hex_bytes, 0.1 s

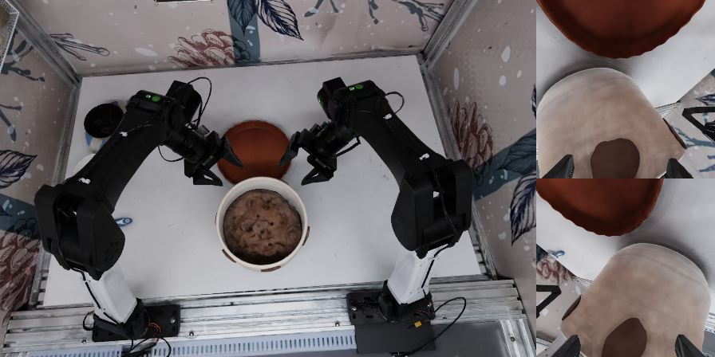R 51 693 286, -63 70 -32, 76 48 -44, 67. L -103 687 282, 63 74 -24, 74 -48 47, 67. Camera 840, -1 93 36, 100 1 0

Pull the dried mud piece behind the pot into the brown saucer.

80080480580080080041D800800800800800800424
